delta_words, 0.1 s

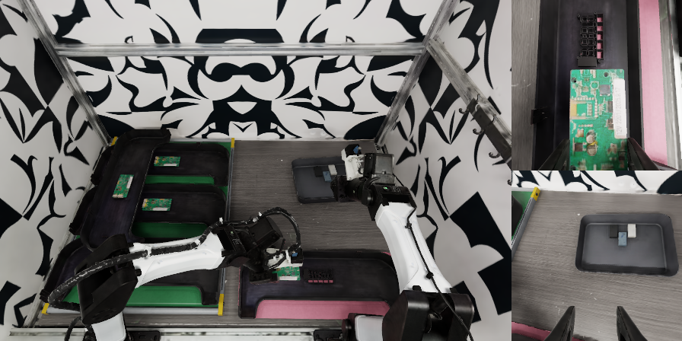R 248 692 481, -19 73 66, 98 10 16, 37. L 59 821 276, 49 87 1, 0 1 -100, 47. Camera 911, 1 79 61, 100 -1 0

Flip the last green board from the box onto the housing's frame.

R right 4 down 3 near 1 tipnear 1 tipright 1 close 1 L close 11
